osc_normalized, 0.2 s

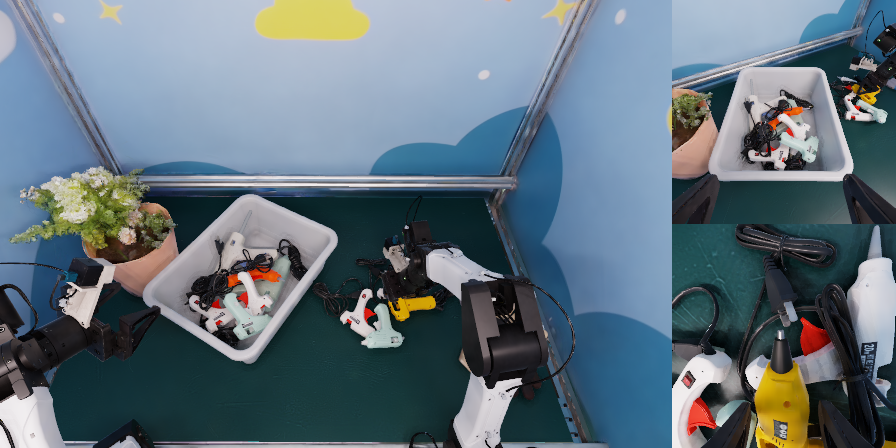R 379 -214 44, 25 22 -94, 34 -93 -13, 51. L 188 275 324, 79 -45 -43, -50 -87 1, 91. Camera -136 -52 895, 65 -1 -76, 0 -100 1

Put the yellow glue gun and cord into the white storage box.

[-0.003, 0.000, -0.001, -0.001, 0.005, 0.000, -0.11, 0.000, 0.000, 0.000, 0.000, 0.000, 0.000, -1.00]
